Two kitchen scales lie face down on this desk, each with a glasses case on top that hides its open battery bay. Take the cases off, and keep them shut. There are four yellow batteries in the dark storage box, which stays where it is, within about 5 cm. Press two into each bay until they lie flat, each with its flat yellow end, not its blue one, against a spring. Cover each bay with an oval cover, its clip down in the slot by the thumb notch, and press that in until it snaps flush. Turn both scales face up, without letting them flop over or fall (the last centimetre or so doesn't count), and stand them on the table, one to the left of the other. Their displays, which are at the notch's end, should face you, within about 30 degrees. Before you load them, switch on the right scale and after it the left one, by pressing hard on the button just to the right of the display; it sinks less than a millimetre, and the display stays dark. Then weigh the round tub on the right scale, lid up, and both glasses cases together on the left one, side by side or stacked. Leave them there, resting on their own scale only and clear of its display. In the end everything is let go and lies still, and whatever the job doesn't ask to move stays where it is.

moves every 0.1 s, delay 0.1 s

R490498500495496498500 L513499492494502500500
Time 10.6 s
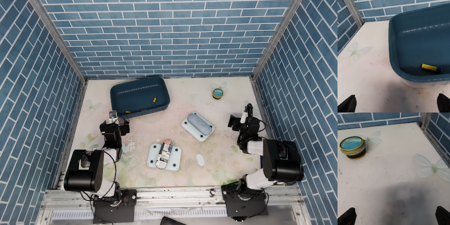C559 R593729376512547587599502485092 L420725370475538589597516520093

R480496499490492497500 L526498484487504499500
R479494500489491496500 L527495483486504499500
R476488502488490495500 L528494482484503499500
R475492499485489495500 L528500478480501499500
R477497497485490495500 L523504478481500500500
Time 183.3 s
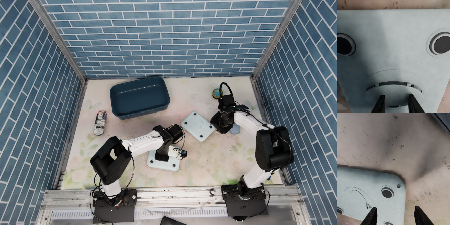C559 R557734364479596518568528432042 L486740322499600500483500401025

L502529503
L502534504
L502536504
L502535503
L502535504
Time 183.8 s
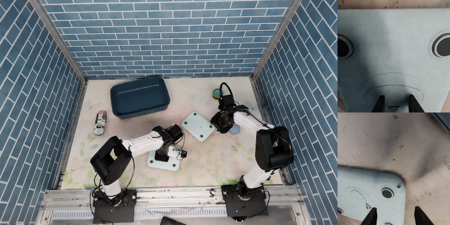C559 R557734364479596518568528432042 L486741322500600501484501401025

L502533504
L503531504
L503531504
L503532504
L503532504
L503532504
L503520504
L503510504
L502501504
L502492503
L502482503
L502472504
L502475504
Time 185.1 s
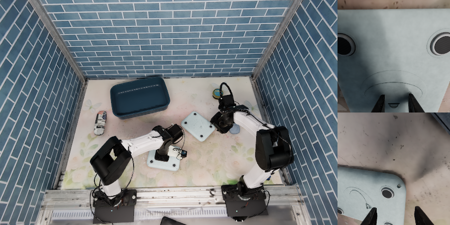C559 R557734364479596518568528432042 L486739323499600500484500401025

L501482503
L500488502
L502489503
L503489504502500497500
L504489505502500497500
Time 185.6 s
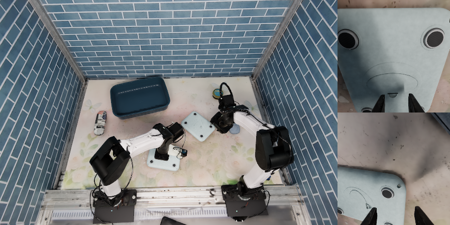C559 R557734364479596518568528432042 L486737322497600498484498401025

L504490505502500497500
L504494504
L502498501
hold
hold
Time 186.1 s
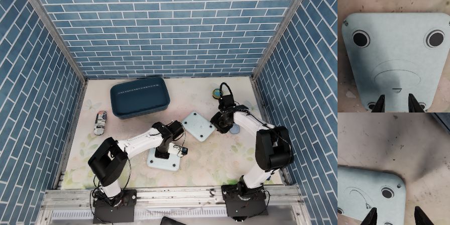C559 R557734364479596519568528432042 L487734324499600501484500401025

R498507502
R496513504
R495517505
R495521503
R497521499
R498521498
R497521496497500499500
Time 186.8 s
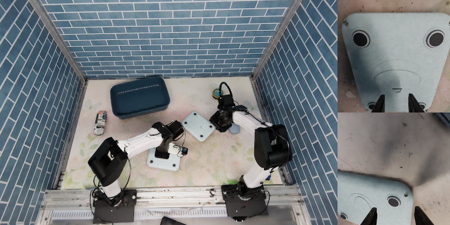C559 R556736367478595522567531432042 L487734324499600501484500401025

R497523495497500498500
R498521493496500498500
R498518493496499498500
R499516493496500498500
R500515493496500498500
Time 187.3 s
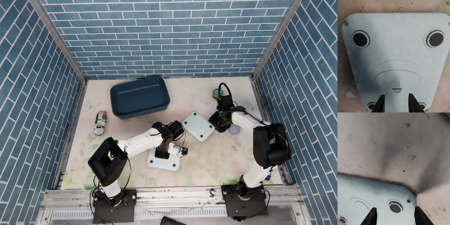C559 R556738368478595523566532432042 L487734324500600500484500401025

R500517492496500498500
R500519492496499498500
R500518492496499498500
R500515495497499498500
R500512496
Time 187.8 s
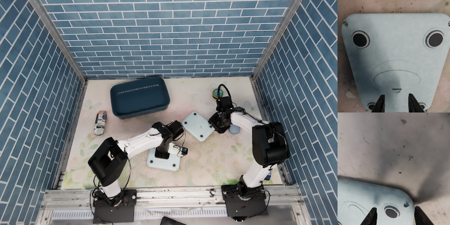C559 R556740367478595521566531432042 L487734323500600500484500401025

R500511495
R500511495
R500511495
R500511495
R500511495
R499509495
R500505496
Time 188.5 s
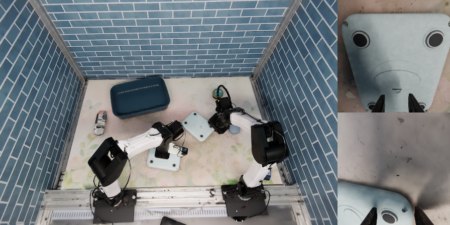C559 R556742367479596520567529432042 L487734323500600500484500401025

R500503497
R500503497
R500503497
R500503497
R500502497
R500502498
R500502498
R500502497
R500502498
R500503497
R500496496
R501489494499499500500
R501489494
R500489494
R500489495
R500489496
R500492497
R499495498
R498498499
R498497500
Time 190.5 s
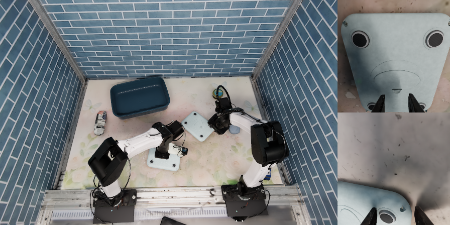C559 R556742366480596520567528432042 L487734323500600500484500401025

R498498499
R499498499
R499498498
R498500499
R499502499
R499504499
R498506499
R499506499
R499505499
R498505499
R498505499
R499505499
R499505499
R499505499
R499505499
R498505499
R498505499
R498505499
R499505499
R499505499
R499505499
R498505499
R498505499499499500493
R499505499499499500493
R499505498499499500460
R500505497499499500462
R500507497498499500465
R500507497498499500465
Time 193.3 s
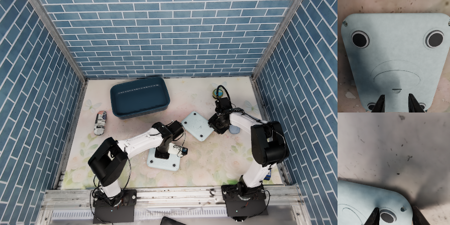C559 R555742367479596521567529432036 L487734323500600500484500401025

R499507497498499500465
R499507497
R500507497
R500507497
R499507497
R499501497
R500495497
R500490497498498500490
R500486498498496500490
R503484501500488499490
R505484503501481498490
R507484506503475498490
R507485508504472499490
R507485511506471500490
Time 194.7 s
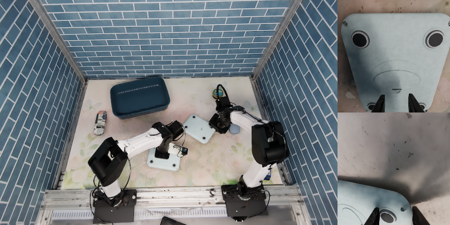C559 R557740365480597515581525447036 L487734323500600500484500401025

R505485512506470500490
R502485512507470501490
R500484512507469501490
R499484511507470502490
R499484511506470503490
